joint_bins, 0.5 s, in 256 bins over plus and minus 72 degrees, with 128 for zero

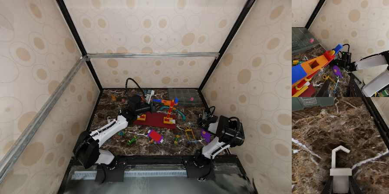R joints -27 99 27 28 -10 -9, 338 -453 14, 71 -19 -68, -26 -97 0, 20. L joints -37 79 59 14 33 -36, 285 -38 334, 31 -95 -10, -70 -30 65, 28. Camera -126 71 897, 65 -2 -76, -2 -100 0

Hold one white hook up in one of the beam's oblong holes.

132 102 137 75 120 137 22 110 120 84 169 101 88 44
